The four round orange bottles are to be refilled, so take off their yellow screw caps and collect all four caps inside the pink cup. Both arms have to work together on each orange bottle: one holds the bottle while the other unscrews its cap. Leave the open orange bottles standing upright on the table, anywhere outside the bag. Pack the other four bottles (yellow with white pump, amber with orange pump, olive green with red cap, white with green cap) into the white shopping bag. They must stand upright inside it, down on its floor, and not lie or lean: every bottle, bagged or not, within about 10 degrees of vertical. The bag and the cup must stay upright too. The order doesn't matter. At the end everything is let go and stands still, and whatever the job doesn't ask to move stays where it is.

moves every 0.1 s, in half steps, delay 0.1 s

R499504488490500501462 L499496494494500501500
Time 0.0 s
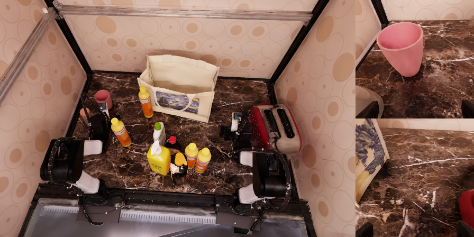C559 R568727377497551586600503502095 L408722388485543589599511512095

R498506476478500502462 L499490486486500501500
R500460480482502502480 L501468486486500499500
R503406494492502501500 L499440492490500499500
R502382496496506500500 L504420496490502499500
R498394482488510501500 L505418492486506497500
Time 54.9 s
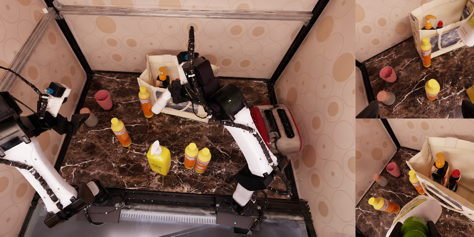C559 R498632368451554568587530539029 L416638344541553574582515444095

R588452621529566506490
R589500623515568493490
R583552609497560484490
R578580594486554479490
R574598574476544482490
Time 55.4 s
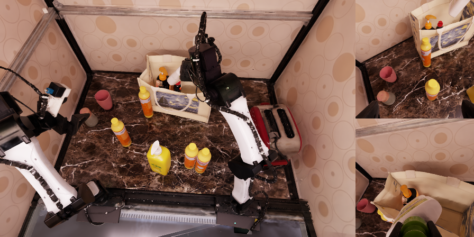C559 R513638393484552584597522504029 L416638344541553574582515444095

R571606558471538484490
R561610551469526485490
R550614548467514485490
R528618544466494481490
R507622540464476479490
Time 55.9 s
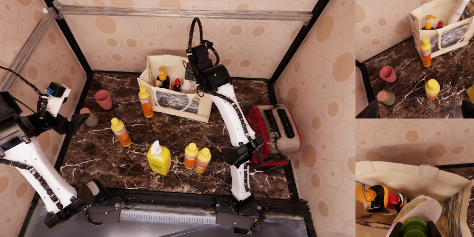C559 R522660405499568573599513490029 L416638344541553574582515444095

R483620532466454477490
R468618527468438477490
R461606517472426480490
R459594515479420484490
R461576511487418487490
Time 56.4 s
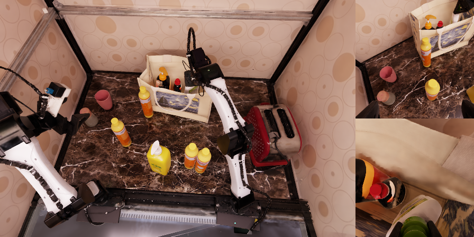C559 R517685412486582555598503521029 L416638344541553574582515444095

R461562509493416491490
R471544508500424498490
R479534510502432502490
R490526503502450504490
R496530496498464504490
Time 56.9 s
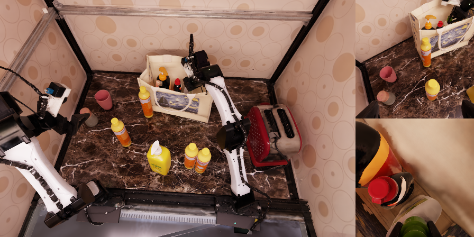C559 R513696417467583545582502557029 L416638344541553574582515444095

R495532484494476502490
R494528474490484501490
R493510483496490500490
R495504490498494500490
R499502486496494500490
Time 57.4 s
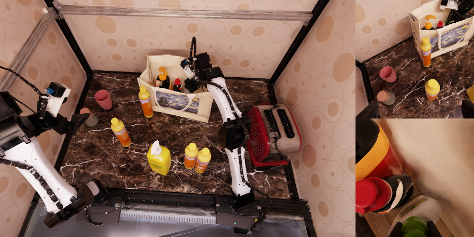C559 R512701419463582544578502562029 L416638344541553574582515444095

R501502486496494498490
R499502484496494498490
R499502484496494498490
R499502484496494498490
R501504484496494498490
R501504486496494498490
R501502486496496498490
R501504486494498499490
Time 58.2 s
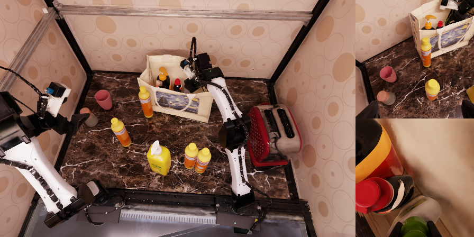C559 R512700419462582544577501564029 L416638344541553574582515444095

R503504488494500501490
R503504488494500501490
R503504488494500501490
R501504490494500501490
R501504490494500501490
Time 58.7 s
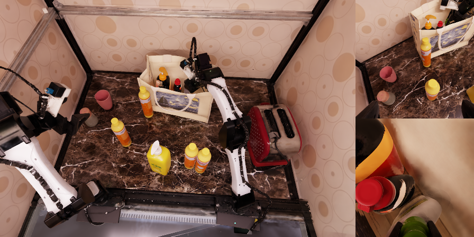C559 R512700418462582543576501564029 L416638344541553574582515444095

R501504490
R501504490
R501504490
R501504490
R501504492
R501504492
R502502496
R502502496
hold
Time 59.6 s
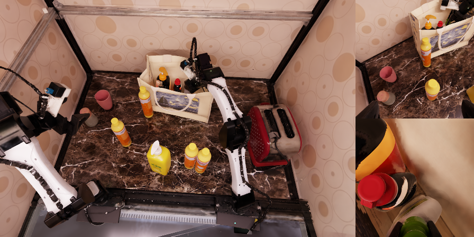C559 R512700417462582542576502565029 L416638344541553574582515444095

hold
hold
hold
hold
R500502502500502498521 L503516494486492497461
R500502502500502498521 L503530492474486496461
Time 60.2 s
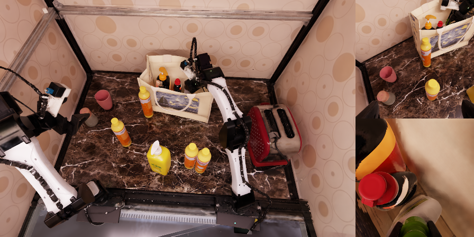C559 R512701417462582542576503565030 L416638344541554574582514444076

R502502502500502498519 L523544486464486497479
R503500510 L537554481456488498500
R501498512 L550560476452490500500
R499498512 L550562476450490504500
R499498510 L548566476453488508500
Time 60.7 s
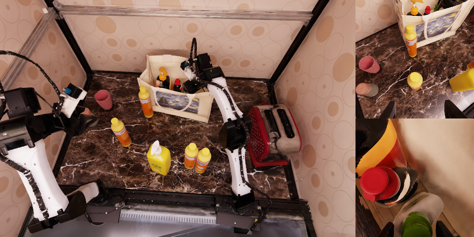C559 R512700416462583540576504564049 L430648339545571554578499437056

R501498510504500502500 L546566476455486512500
R510488495502498500500 L544566474457484516500
R516478481498498500500 L544562474463482519500
R520452476504496500500 L544562476468482525500
R526428474510494501500 L544564476472480526500
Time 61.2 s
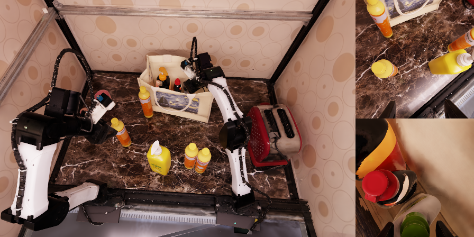C559 R514696416462582543577502564049 L445659331540586531574490434056

R509412485522486502500 L544564476480478530500
R488410495530478501500 L542562474489476533500
R477414488528474504500 L542558474499472532500
R476410482529474506500 L542556478509466533500
R501400446517482511500 L543554480522456528500
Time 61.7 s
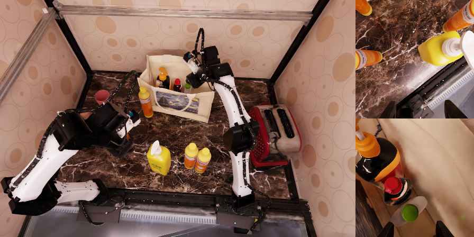C559 R514682415458575551572494569049 L456670320524594523575497434056

R525388416509488513500 L545548486536450523500
R552398381497496516500 L545540490553442510500
R573420363485502515500 L550532496568436496500
R584452354475508514500 L551518506578434477500
R582472353471512514500 L550504518587434461500
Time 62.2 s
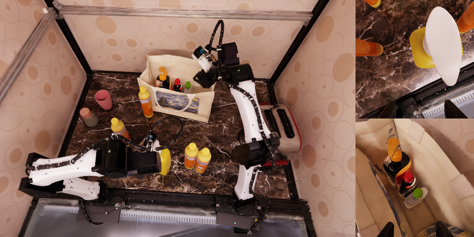C559 R527656392451568556574498567049 L469681310506586551587520456056

R578488349469516515500 L546490524587440442500
R577492347471518514500 L546478524587450432500
R575488347479524514500 L542474519577466433500
R575486347485528511500 L541472513569480436500
R571488345495534508500 L529474510556490451500
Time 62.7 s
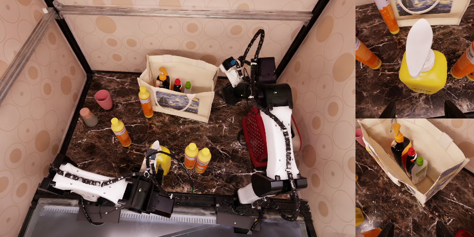C559 R545647362457567561585506553049 L476683309512556582599503484056

R572490349501536506500 L523476508545496464500
R565496362506538503500 L517476509532500477500
R558500381508538499500 L509478509525502488500
R541512414504530500500 L505480510520504496500
R532520445500524500500 L503484508518504500500
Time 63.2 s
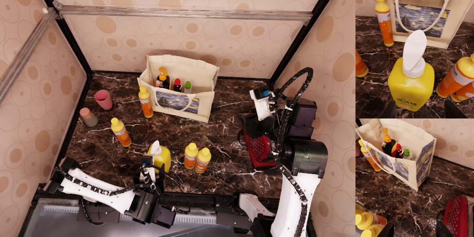C559 R557639334473555579595500532049 L478682309517546587599490486056

R518526478494514501500 L501486508518504502500
R512532503488508501500 L501486508516504505500
R507530511486504501500 L501488506514504505500
R505528510488502501500 L499490506513504507500
R503528510488500503500 L496494504509502507500
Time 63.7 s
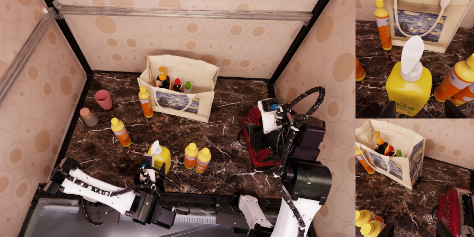C559 R559639332477555581596500527049 L479681309519540590598489484056

R503526510488500503500 L494496504505502508500
R501522510490500503500 L494496502503500508500
R499514506492498501500 L492498503502500506500
R498508504 L492498503501500506500
L492498503501500508500
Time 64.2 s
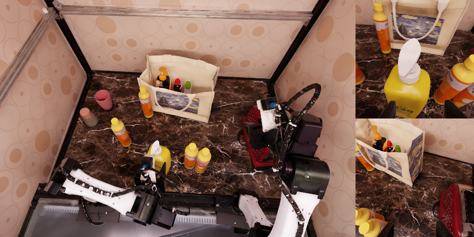C559 R560642333477559578596502527049 L480681310519539590598490484056

L492498503501500506500
R498496498 L492498503501500506500
R498496498 L492498503501500506500
R498496498 L492498503501500506500
R498496498 L492498503501500506500
R500496498 L492498503
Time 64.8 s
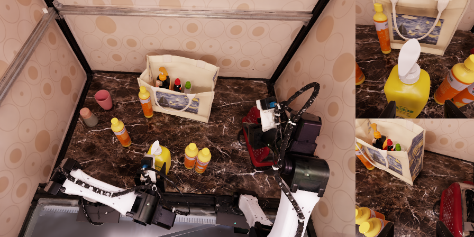C559 R560643333477559577596502527049 L480681310519539590598490483056

R500496498 L492498503
R502496498 L492498503
R502496498 L492498501
R502496498 L503502516503504510500
L514508529505510516500
L514514551505508512500
